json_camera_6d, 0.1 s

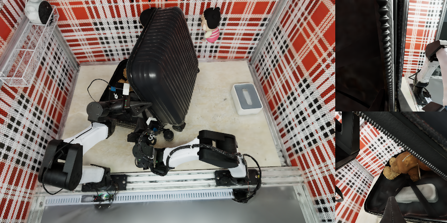R -120 40 818, -17 -84 52, 81 18 56, 0. L -71 -36 719, 98 -14 -14, 4 82 -58, 14. Camera 930, -1 -50 -86
{"right": {"position": [-0.120, 0.040, 0.818], "rotation": [0.564, -0.514, -0.646, 0.807, 0.178, 0.563], "gripper": 0.000}, "left": {"position": [-0.071, -0.036, 0.719], "rotation": [-0.196, -0.561, -0.804, 0.037, 0.815, -0.578], "gripper": 0.014}}

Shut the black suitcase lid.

{"right": {"position": [-0.115, 0.021, 0.832], "rotation": [0.564, -0.493, -0.662, 0.816, 0.207, 0.540], "gripper": 0.000}, "left": {"position": [-0.072, -0.036, 0.719], "rotation": [-0.206, -0.495, -0.844, 0.080, 0.851, -0.519], "gripper": 0.011}}
